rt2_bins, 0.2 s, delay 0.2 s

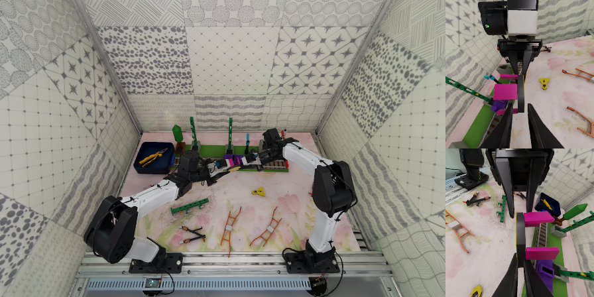R 347 -39 177, -10 87 -48, 89 30 36, 10. L 316 31 201, 41 -84 -35, -89 -29 -35, 24. Camera -135 44 878, 64 0 -76, 0 -100 0

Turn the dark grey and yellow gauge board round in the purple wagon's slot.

0 128 128 128 128 128 128 255 129 126 127 128 128 128 188
